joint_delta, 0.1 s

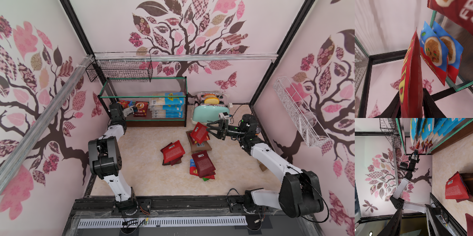R joints 9 75 46 17 -64 79, 312 -107 276, 29 95 -9, -3 -8 -100, 39. L joints 12 106 70 17 -12 91, 533 448 202, 87 38 -31, -32 -5 -95, 28. Camera -123 61 883, 64 0 -77, -2 -100 -1

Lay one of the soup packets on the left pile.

R500500500500500500499 L494519525507472484497
